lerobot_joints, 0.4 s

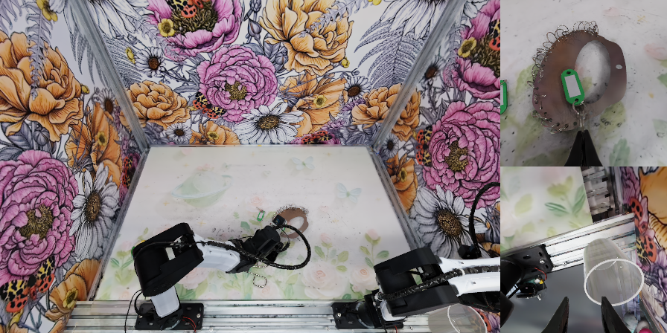R joints -86 71 67 -85 0 -70, 11 -492 173, 1 -4 -100, -28 -96 4, 31. L joints -61 99 39 18 -14 -14, 235 -36 41, 57 -51 -65, -65 -76 2, 2. Camera -138 58 886, 65 0 -76, 0 -100 0
{"right_j1.pos": -85.9, "right_j2.pos": 71.1, "right_j3.pos": 67.5, "right_j4.pos": -84.6, "right_j5.pos": 0.3, "right_j6.pos": -70.1, "right_grip.pos": 33, "left_j1.pos": -60.9, "left_j2.pos": 99.0, "left_j3.pos": 39.1, "left_j4.pos": 18.2, "left_j5.pos": -14.0, "left_j6.pos": -14.2, "left_grip.pos": 2}

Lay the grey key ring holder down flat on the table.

{"right_j1.pos": -91.9, "right_j2.pos": 71.9, "right_j3.pos": 66.4, "right_j4.pos": -85.6, "right_j5.pos": 0.6, "right_j6.pos": -80.4, "right_grip.pos": 34, "left_j1.pos": -61.1, "left_j2.pos": 101.4, "left_j3.pos": 39.1, "left_j4.pos": 17.9, "left_j5.pos": -15.1, "left_j6.pos": -14.7, "left_grip.pos": 0}
